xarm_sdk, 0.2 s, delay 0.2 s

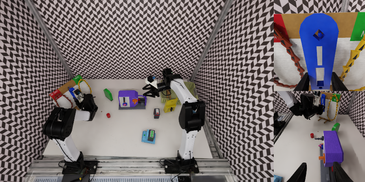R 403 -94 238, 0 92 -40, 100 0 0, 48. L 427 401 153, 59 80 -9, 81 -59 -1, 35. Camera -111 -40 878, 63 0 -78, -1 -100 0
right.set_servo_cartesian([403.5, -93.6, 238.3, -179.8, -66.4, 90.0])
right.set_gripper_position(433)
left.set_servo_cartesian([426.8, 400.6, 152.6, -173.4, -84.8, 47.2])
left.set_gripper_position(321)

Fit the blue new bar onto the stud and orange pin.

right.set_gripper_position(434)
left.set_servo_cartesian([417.3, 388.7, 153.6, -176.7, -84.9, 50.6])
left.set_gripper_position(237)
